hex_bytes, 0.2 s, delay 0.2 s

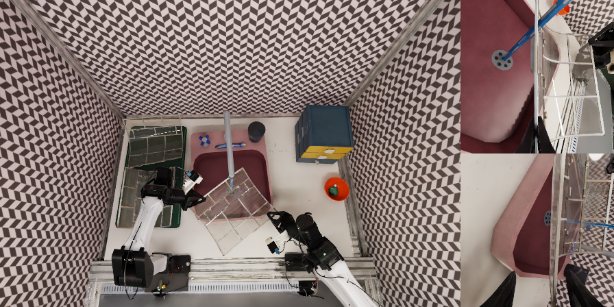R 166 999 87, -65 61 46, -43 -79 44, 51. L -117 982 162, 84 55 -1, 42 -65 -63, 1. Camera 1150, 0 94 35, 100 0 0

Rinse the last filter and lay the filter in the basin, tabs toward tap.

8008008008008008007F6800800800800800800FFF
